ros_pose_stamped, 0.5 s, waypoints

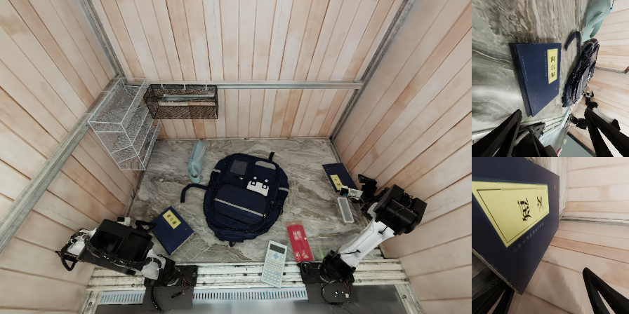R 386 -575 38, 94 -7 -35, 34 -3 94, 92. L 132 394 98, 52 -55 -65, 45 -47 76, 93. Camera -117 52 888, 63 -1 -78, -2 -100 0
right_pose: {position: {x: 0.3858, y: -0.5748, z: 0.0381}, orientation: {x: 0.603, y: 0.556, z: 0.390, w: 0.418}}
right_gripper: {position: 0.0924}
left_pose: {position: {x: 0.1323, y: 0.3944, z: 0.0979}, orientation: {x: 0.842, y: 0.338, z: 0.154, w: 0.391}}
left_gripper: {position: 0.0932}

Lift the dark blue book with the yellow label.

right_pose: {position: {x: 0.3879, y: -0.5736, z: 0.0263}, orientation: {x: 0.611, y: 0.554, z: 0.393, w: 0.407}}
right_gripper: {position: 0.0934}
left_pose: {position: {x: 0.1321, y: 0.3942, z: 0.0979}, orientation: {x: 0.843, y: 0.337, z: 0.154, w: 0.391}}
left_gripper: {position: 0.0934}
